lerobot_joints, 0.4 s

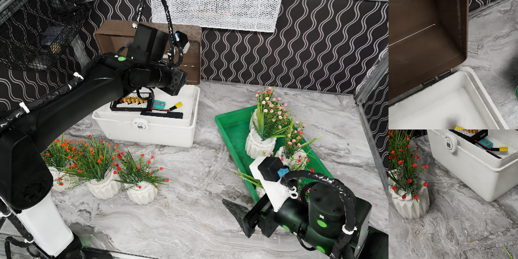R joints 54 33 35 -24 1 0, 160 -92 242, 56 74 -37, 80 -60 0, 100. L joints -24 101 93 -32 -2 6, 467 107 252, 73 -27 -63, -43 -90 -11, 46. Camera -75 -21 720, 61 9 -79, 14 -99 0
{"right_j1.pos": 54.4, "right_j2.pos": 32.8, "right_j3.pos": 35.5, "right_j4.pos": -24.2, "right_j5.pos": 1.2, "right_j6.pos": 0.3, "right_grip.pos": 100, "left_j1.pos": -24.0, "left_j2.pos": 100.7, "left_j3.pos": 92.9, "left_j4.pos": -31.5, "left_j5.pos": -2.3, "left_j6.pos": 5.7, "left_grip.pos": 46}

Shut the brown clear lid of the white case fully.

{"right_j1.pos": 54.4, "right_j2.pos": 32.8, "right_j3.pos": 35.5, "right_j4.pos": -24.2, "right_j5.pos": 1.2, "right_j6.pos": 0.3, "right_grip.pos": 100, "left_j1.pos": -33.1, "left_j2.pos": 114.9, "left_j3.pos": 108.5, "left_j4.pos": -28.5, "left_j5.pos": -26.6, "left_j6.pos": -16.9, "left_grip.pos": 45}
